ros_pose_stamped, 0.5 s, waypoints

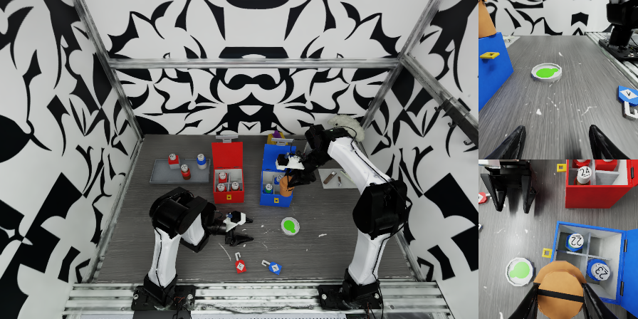R 358 -127 172, -8 54 -84, 100 8 -4, 41. L 220 20 34, 0 -98 -20, -100 -1 1, 64. Camera -128 72 892, 63 -1 -78, -1 -100 1
right_pose: {position: {x: 0.3577, y: -0.1269, z: 0.1716}, orientation: {x: -0.656, y: -0.699, z: -0.178, w: 0.223}}
right_gripper: {position: 0.0407}
left_pose: {position: {x: 0.2200, y: 0.0198, z: 0.0343}, orientation: {x: 0.551, y: -0.545, z: 0.447, w: 0.447}}
left_gripper: {position: 0.0636}

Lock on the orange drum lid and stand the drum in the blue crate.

right_pose: {position: {x: 0.3667, y: -0.1253, z: 0.1793}, orientation: {x: -0.648, y: -0.700, z: -0.203, w: 0.221}}
right_gripper: {position: 0.0297}
left_pose: {position: {x: 0.2204, y: 0.0196, z: 0.0339}, orientation: {x: 0.550, y: -0.548, z: 0.444, w: 0.447}}
left_gripper: {position: 0.0635}
